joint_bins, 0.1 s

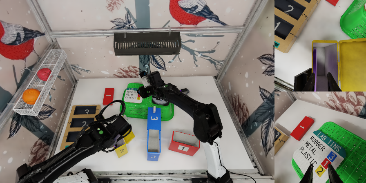R joints 33 124 108 -23 -12 8, 491 46 161, 51 57 -64, 57 -78 -25, 24. L joints -48 64 57 -67 -27 -76, 203 196 170, 49 14 -86, 49 -86 14, 20. Camera -109 48 894, 63 2 -78, 0 -100 -3

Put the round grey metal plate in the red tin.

128 128 128 128 128 128 63 126 128 133 122 128 126 59
